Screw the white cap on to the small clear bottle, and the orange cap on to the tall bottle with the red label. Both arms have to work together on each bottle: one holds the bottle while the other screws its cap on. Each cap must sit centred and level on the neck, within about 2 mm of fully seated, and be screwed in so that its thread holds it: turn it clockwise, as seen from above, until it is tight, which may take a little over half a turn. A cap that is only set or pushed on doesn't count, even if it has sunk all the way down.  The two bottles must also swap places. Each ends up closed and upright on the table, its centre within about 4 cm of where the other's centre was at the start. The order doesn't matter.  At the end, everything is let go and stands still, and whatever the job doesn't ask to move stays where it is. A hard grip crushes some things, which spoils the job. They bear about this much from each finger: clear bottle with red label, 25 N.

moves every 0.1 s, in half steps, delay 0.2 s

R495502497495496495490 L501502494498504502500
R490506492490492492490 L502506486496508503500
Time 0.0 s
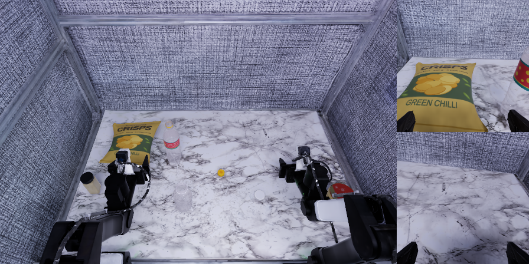C550 R593701377501530595600491502093 L438687371500516599600500501093

R481506487485486484481 L502508475496514503500
R477504486482480481481 L505514469495518505500
R471506483477474474483 L510520462491524508500
R462510482472470470493 L515524459492528510500
R458512479470466469500 L518526454490532510500
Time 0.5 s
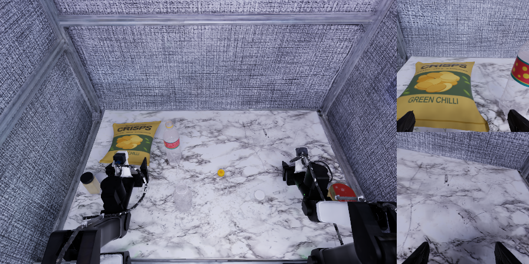C550 R592702374498538592598484509063 L438687367505517598600500495093

R459516475468464467500 L524532451490536510500
R460520470466464467500 L528534448488540510500
R460520468466462467500 L531536446490542510500
R458520467466460467500 L535538443489544508500
R459518464466460467500 L539540442489544508500
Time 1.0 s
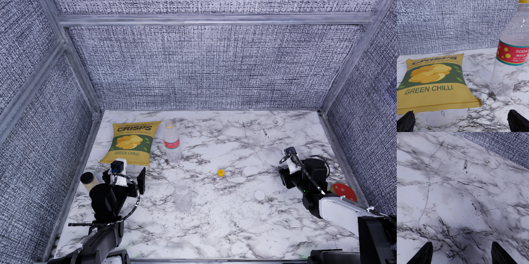C550 R586704370489555583590470532061 L438689359519520596598505480093

R459514464466460469500 L543538442491546506500
R461512464468460469500 L545536441493546505500
R463510462469460471500 L546538439494546503500
R465512461469458471500 L548538439494546503500
R466516459467458471500 L550536438496546501500
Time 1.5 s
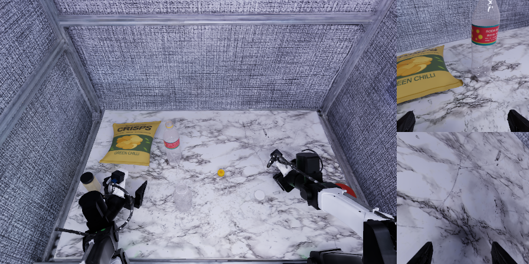C550 R580705366484571568573462556061 L442693351537525589591509459093

R466520459464458470500 L550532438498546498500
R464520456462458470500 L550530440499546496500
R466520455463458472500 L550530440499544494500
R472518454463460472500 L551526444501544492500
R476518454463460472500 L550522447500540490500
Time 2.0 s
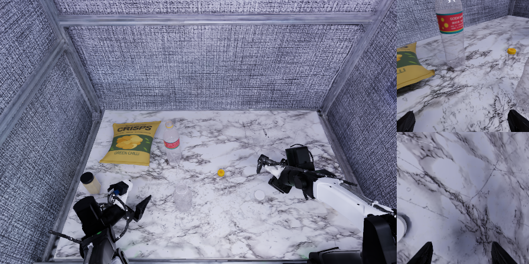C550 R572707361482586548548465580061 L448699341558526577578509438093

R476516454463460472500 L547514453504538489500
R475514452463458472500 L543506458506534489500
R477512451463458472500 L540502463508532488500
R479512449461458472500 L540500463508532486500
R481512451463460474500 L539498467507530484500
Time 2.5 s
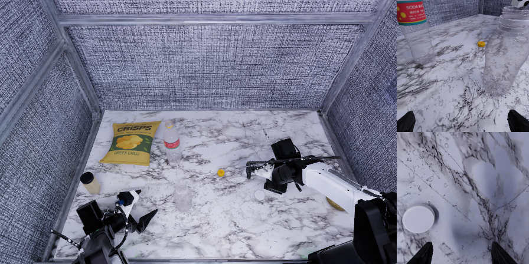C550 R566708357486594529525475594061 L455704335572525565566505425093

R485512452463464476500 L537496469507528484500
R490510453468470479500 L534494472507524484500
R495506458473474482500 L528490477508518486500
R497504460475478486500 L525488479508516486500
R496502464475480486500 L525488481505514485500
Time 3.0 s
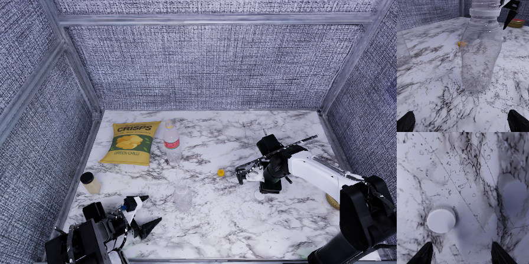C550 R562709353492599512503488599061 L460707331581522554555502417093

R494502467475480486500 L525492479503514483500
R494504467478480488500 L523490482501514484500
R499502470480484489500 L518490485502510486500
R505502473484490491500 L512486490502506487500
R506500477486492492500 L509484492502504487500
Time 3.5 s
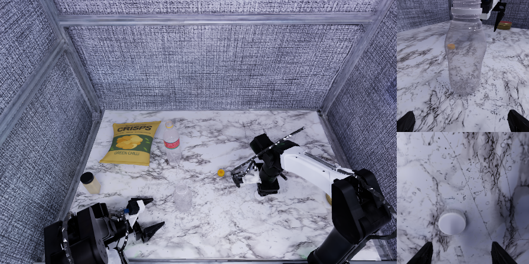C550 R560710351496600504493496600061 L463709328585519548549502413093

R504500479489494494500 L507484493502504487500
R504500479489494494500 L507484493500504488500
R503500481491496493500 L507484493500502488500
R503500483491496495500 L507488493498502490500
R504500487493498497500 L505492493499500492500
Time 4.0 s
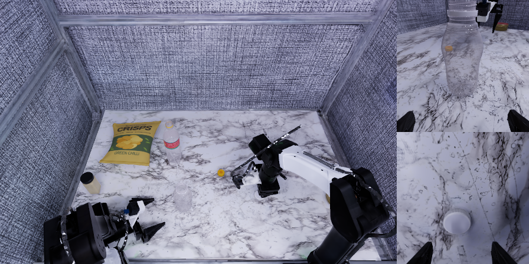C550 R560710349498600500490500600061 L464707328587516547548503412093

R503500493 L505496493497500494500
L503500495
hold
hold
hold
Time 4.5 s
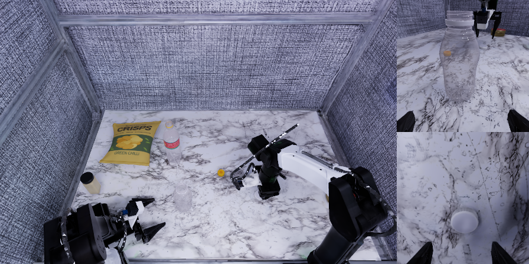C550 R560710348499600497489502599061 L464706327587513547548501412093

hold
hold
R500502502 L501502504
R502506502 L505502505500504502500
R503508504 L508502509500506500500
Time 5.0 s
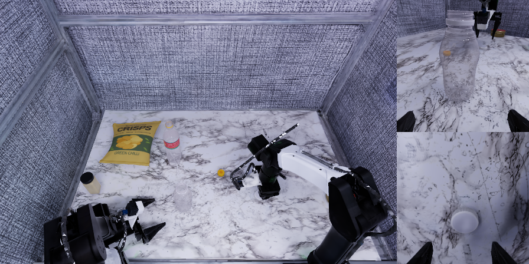C550 R560710348499600497489502599061 L465706327587513547548500412093

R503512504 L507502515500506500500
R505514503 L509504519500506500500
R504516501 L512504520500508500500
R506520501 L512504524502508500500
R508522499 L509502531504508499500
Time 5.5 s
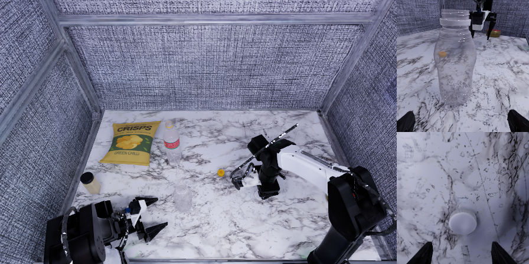C550 R560710349499600498489502599061 L468707328590513541542498409093

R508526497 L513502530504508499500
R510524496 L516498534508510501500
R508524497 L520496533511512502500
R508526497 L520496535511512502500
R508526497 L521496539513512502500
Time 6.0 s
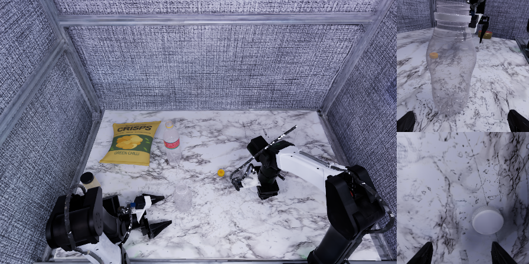C550 R560713349499600498488502599061 L472709331594511532533494406093

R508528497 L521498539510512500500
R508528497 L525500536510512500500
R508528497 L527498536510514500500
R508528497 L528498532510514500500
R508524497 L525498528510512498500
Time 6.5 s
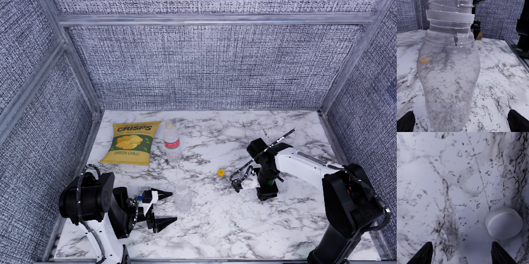C550 R560716349499600498488502599061 L479709335597509521521495402093

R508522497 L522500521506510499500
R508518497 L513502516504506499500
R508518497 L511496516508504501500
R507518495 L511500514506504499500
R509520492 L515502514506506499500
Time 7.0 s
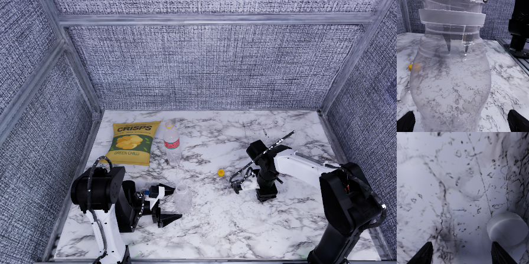C550 R560718349499600499488501599061 L483709337599507513513497401093

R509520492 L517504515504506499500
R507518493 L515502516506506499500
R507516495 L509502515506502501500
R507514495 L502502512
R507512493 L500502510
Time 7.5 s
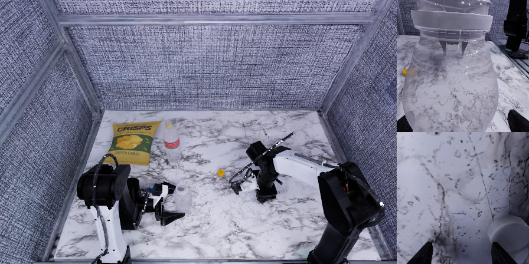C550 R560719349499600499488501599061 L486709338600506507507497400093

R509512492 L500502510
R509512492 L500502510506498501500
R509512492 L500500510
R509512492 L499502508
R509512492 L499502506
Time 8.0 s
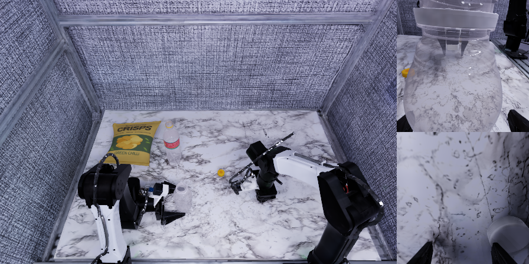C550 R560720350498600499488501599061 L486709339600506507507498400093

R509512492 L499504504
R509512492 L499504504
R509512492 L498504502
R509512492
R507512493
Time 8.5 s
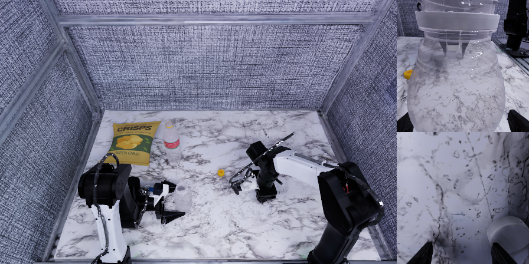C550 R560720350498600499488501599061 L486709339600506507507500400093

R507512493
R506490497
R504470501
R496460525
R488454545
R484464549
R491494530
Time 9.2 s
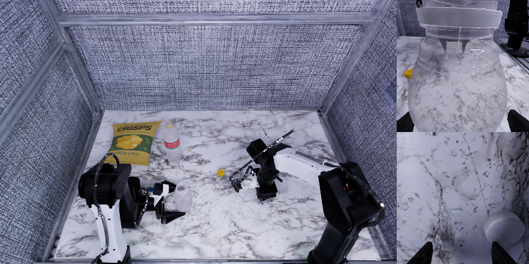C550 R558715355498600500489500599061 L486709339600506508508500400093

R498514513495500497500
R500522510
R497518515
R495512519
R494508523
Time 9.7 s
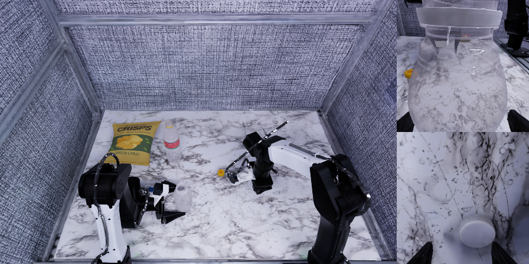C550 R558718357500600496489504599061 L486709339600506508508500400093

R492506526
R492510526
R492514524
R494516521
R495514519
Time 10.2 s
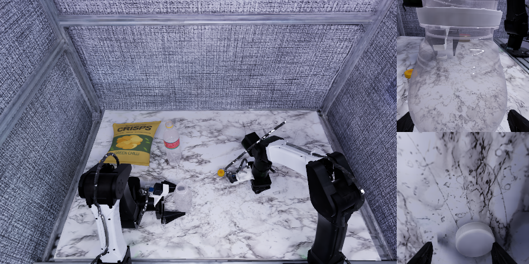C550 R557719359499600497489503599061 L486709339600506508508500400093

R496514513
R499510506
R499500506
R499498506
R501498504
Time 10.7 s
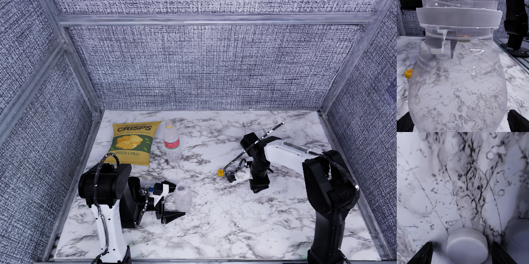C550 R556722360499600497489503599061 L486709339600506508508500400093

R501498504
hold
hold
hold
hold
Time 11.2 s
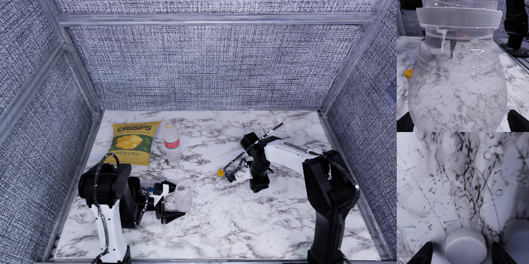C550 R556722361499600498489502599061 L486709339600506508508500400093

hold
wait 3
R498496500500500500490 L503500504498500500490
R496494501500500500490 L505500507498500500490
R496494501500500500481 L503500508498500500481
R497496496500500500481 L503500508500498500481
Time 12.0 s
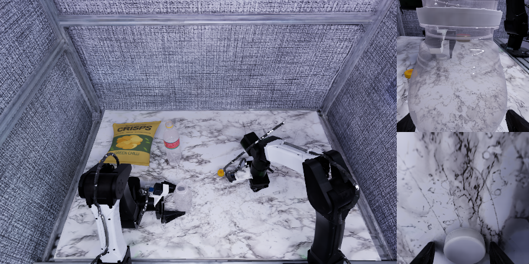C550 R556721361499600498489502599052 L486709339600506508508500400084

R499498494498500498485 L501498506500498500481
R501500494498500498492 L501498506500500500481
R501500494498500498493 L501496504502500500486
R501500492498500498493 L501496504502500500488
R499484492 L507480503502496500490
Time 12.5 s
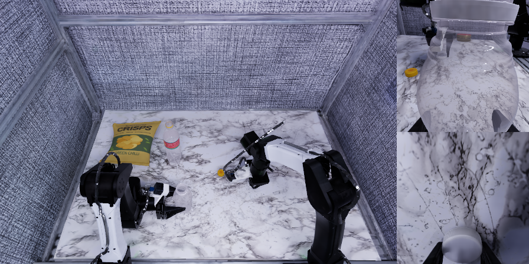C550 R556721362499600499489501599038 L486710340599506508508499400060

R499468494498498500490 L511464504502494502490
R497444494502494502490 L523454504503484504490
R494428491505488503490 L534446508505476505490
R491410485507480505490 L545456512501466506490
R487396484511472504490 L550464520501456506490
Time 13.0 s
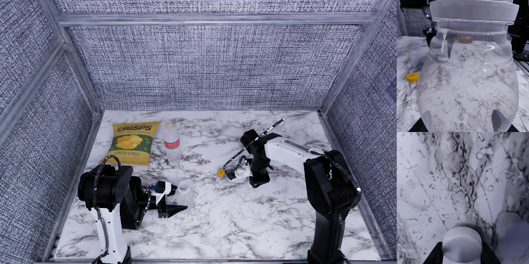C550 R556717361499600498488502599038 L490705339599508511511499401060

R480394479511466506490 L548472528501450504490
R479398473511460504490 L544476533503446504490
R483406471509458505490 L539478538502444502490
R483410471509456503490 L537476540504442499490
R483416471509456503490 L534476541506442499490
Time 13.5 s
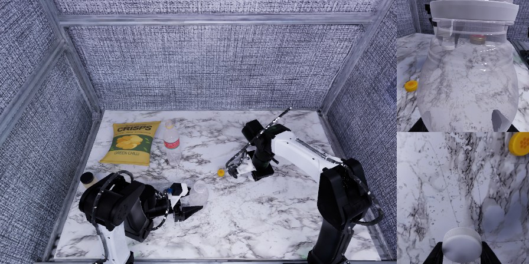C550 R553698360496600505468494594038 L504702338594514532532499405060

R480418469509454503490 L529478540506442497490
R482422467509454503490 L528476542507440495490
R482424467509454503490 L530474543509440494490
R482428467507454503490 L532474543509438492490
R480432467506454501490 L532484541507438493490
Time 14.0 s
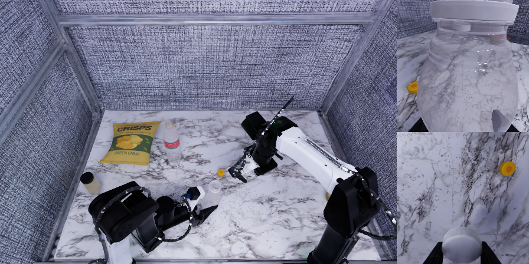C550 R549685357494599509445489583038 L515701338583515554554501416060

R480436465504454501490 L529494538505436493490
R481442461504452499490 L529498536503436493490
R481448459502454498490 L530498533505434493490
R480454455499454496490 L531502529505434495490
R479470451495456495490 L530512523504434497490
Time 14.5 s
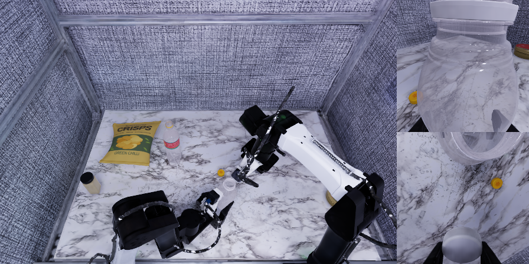C550 R545675353493599509424488564038 L527700339564511576576502435060

R481486451492460491490 L522518521502436498490
R487498458490468492490 L507518519502446500490
R488510466490478492490 L497522517502456500490
R491518473490486492490 L492526512500464502490
R490524475490490492490 L495526509500472502490
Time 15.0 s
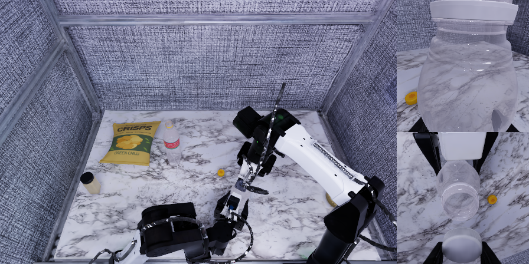C550 R541672347495600506413492549038 L535703339543508590590501457060

R492526477490492492490 L497520509502478500490
R496526478490492492490 L501518504502482500490
R498528478490494492490 L503516504502484500490
R498526478490494492490 L504512501502486498490
R498526478490494492490 L504510501502486498490
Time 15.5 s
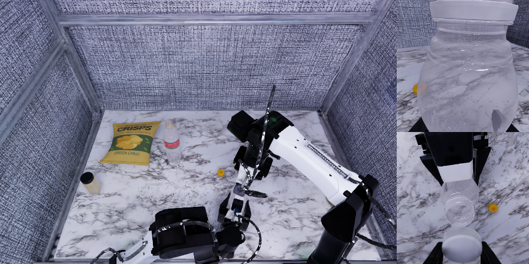C550 R539674344497600502411496545038 L536708341531508595595503468060

R499524482492496491490 L502510502502488498490
R502520486493496493490 L498508502502490498490
R502516487493498495490 L496504503500492500490
R502514489495498495490 L496500503
R502512487495498495490 L496498503
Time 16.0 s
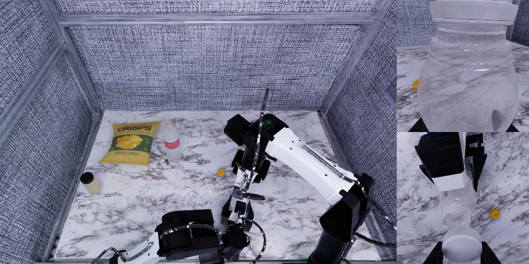C550 R539676343499600500410499544038 L537709340527507596596503473060

R502512489495498495490
R502510489495498497490
R503508493
R501504496
hold
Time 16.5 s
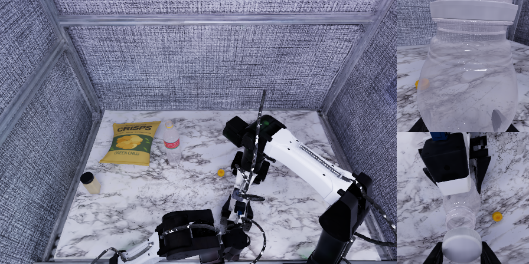C550 R539678342501600498410502543038 L536709341525507596597503475060

hold
hold
R500510498500500500508
R499522496
R498526498
R493520505505500503500
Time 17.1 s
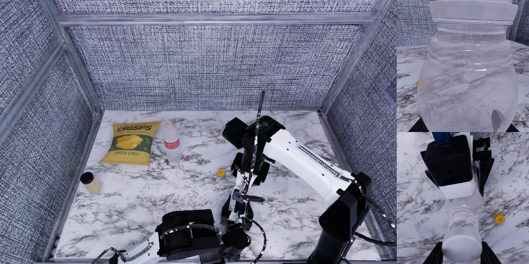C550 R539680340503600496410504543038 L536709341525507597597503475060

R495518507505502505500 L500496502
R498518502 L500496502
R496512503505502505500 L500496502
R498508502505502503500 L502496502
R498508502 L502496502
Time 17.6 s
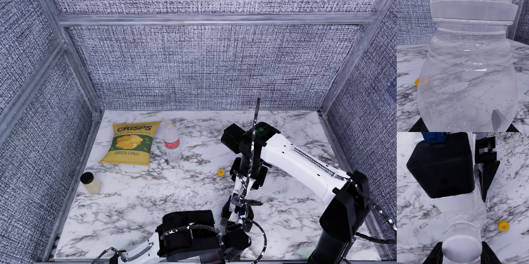C550 R539684341502600497410503542038 L536710340525508596597503474060

R498506502502548502500 L502496500
R498506502502596502500 L502496502
R498506502502634502500 L502496500
R498508502500654502500 L502496500
R498508502500664502500 L502496500
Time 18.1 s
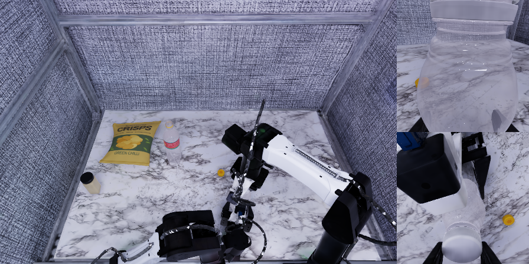C550 R540684340501600497433503574038 L536710340525508596597503474060

R498506502502672502500 L502496500
R496506503502674502500 L502496500
R497506505502676502500 L502496500
R495506505502676502500 L502496500
R493506507504676501500 L500496500
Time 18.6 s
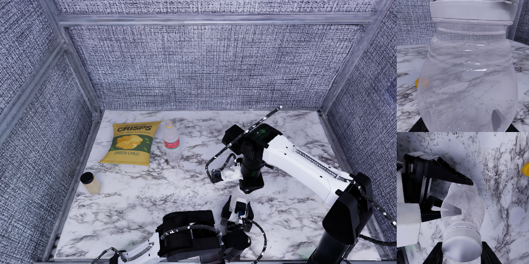C550 R541684338500600497524503597038 L537710340526507596597503474060

R493506507504678501500
R489504508505686503508 L494496503
R486504511507694505500 L491496506
R486504513507698505500 L491496506
R488504512507702505500 L493498505
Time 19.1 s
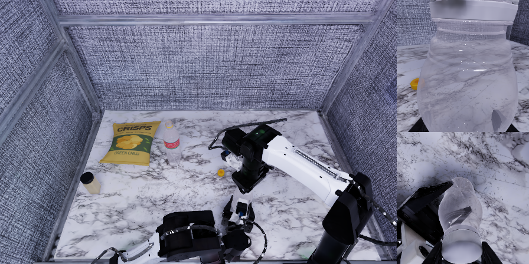C550 R540685336501600498591499542040 L538710339528507596596503472060

R488504512507706505500 L492498503
R488504512507708503500 L494498503
R490504514507712503500 L496498503
R493494516506668501500 L496500503
R497484515506622501500
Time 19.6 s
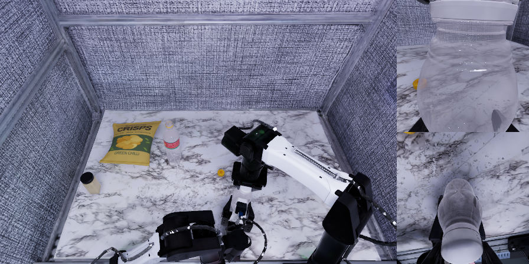C550 R537685336500600498587499451040 L537709340526507596596503474060

R499484516506582501500
R501486516506550499500
R502490514504530499500 L498504500
R504490513504520499500 L498506500
R506490513506514499500 L498506498
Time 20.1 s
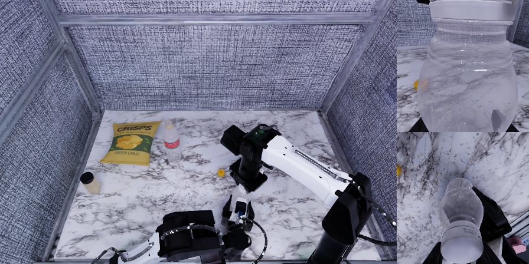C550 R536684336500600499561499421039 L537709340525506597597501475060

R504490513506512499500 L500504498
R504492511504508499500 L500506498
R504494511504506499500 L498508498
R504496510 L498510498
R504498510 L498510498
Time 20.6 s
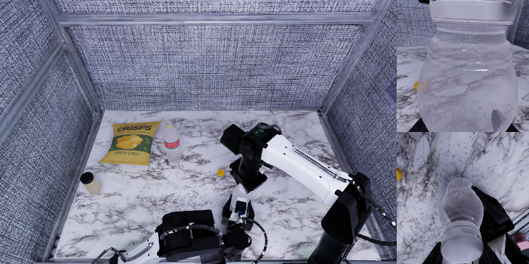C550 R536683337499600499558500419039 L537708340525506597597501475060

R504498510 L500510498
R504498510 L500510498
R503498508 L500510498
R503498508 L498510498
R503498508 L498508498
R503498508 L498508498
R503498506 L498508498
R503498506 L498508498
R501496506 L498508498
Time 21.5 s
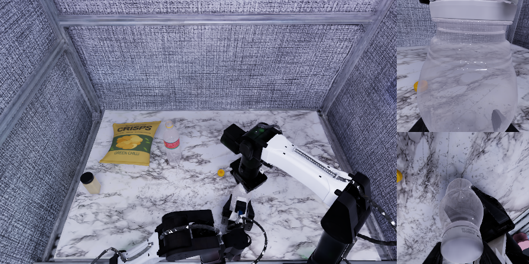C550 R536683337499600499557500418039 L537708340526506596597501474060

R503498506 L498508498
R501498506 L498508498
R501498506 L500508498
R503498504 L500508498
R503498504 L500508498
R503498504 L500506498
R503498504 L500506498
R503498504 L500506498
R501498504 L500506498
R500498502 L500506498
L500506498
L500506498
L500506498
L500506498
L500506498
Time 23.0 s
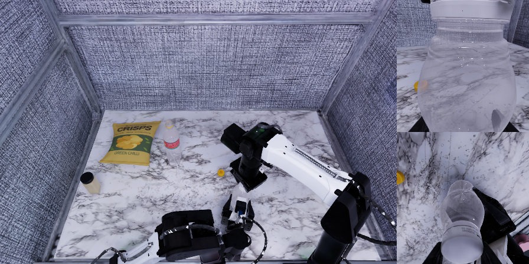C550 R536683338500600500557500418039 L537708340526506596597502474060

R500502498500498500514 L500506498500500500534
R500506498500498500512 L500504498500500500534
R494506491496498503506 L504498499502502498522
R481508475489496508500 L514486500503504491500
R477492472486490511500 L510478490500510490500
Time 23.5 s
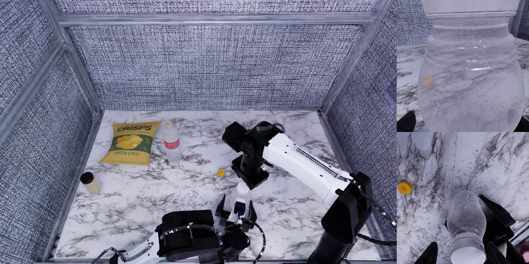C550 R539683342504600507556504417051 L535711340524509597597506476091

R474476470486486513500 L507472481498514490500
R472472477484474513500 L497466472497520492500
R474484478481464509500 L494450465494524491500
R474506480479454506500 L492436457494530489500
R471526485476446502500 L490434453492534489500
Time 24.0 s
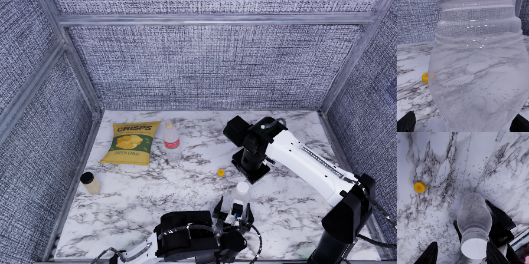C550 R538676345501599514561511422051 L532711337528511595595508471091

R465544488474440501500 L480440455491536493500
R462550492474438501500 L473442460489538496500
R461552495474436503500 L475450472491534495500
R457550497476436504500 L478458481493528495500
R455552500476436504500 L468466502495524497500
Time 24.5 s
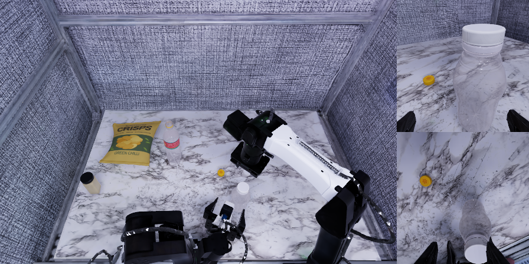C550 R538678350502599512584505446051 L524699329547516587587504452091

R453552498479436506500 L448468517498524498500
R456546490479450508500 L460470517499518496500
R457546489479452508500 L463466521501518494500
R456548491479452508500 L466468524503520495500
R456546491477458508500 L466472524504516497500
